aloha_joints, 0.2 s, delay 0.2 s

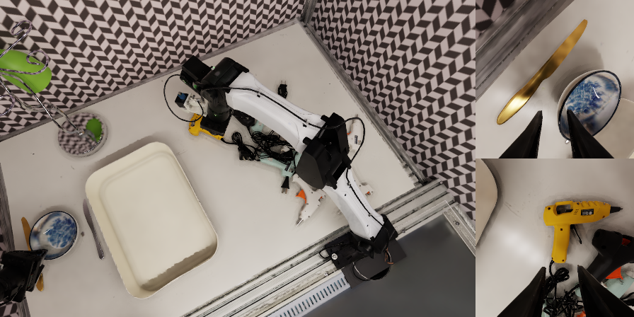R joints 25 141 137 -77 -3 -20, 462 -84 75, 11 10 -99, 70 -72 1, 46. L joints 35 104 68 -40 18 -14, 333 475 43, 35 -11 -93, 67 -66 33, 35. Camera 146 5 750, 28 -14 -95, -45 -90 0
[0.605, 1.817, 1.181, -0.695, 0.307, -0.248, 0.37, 0.432, 2.465, 2.392, -1.344, -0.045, -0.346, 0.49]

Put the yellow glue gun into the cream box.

[0.640, 1.730, 1.263, -0.875, 0.310, -0.197, 0.38, 0.431, 2.464, 2.405, -1.352, -0.047, -0.350, 0.51]
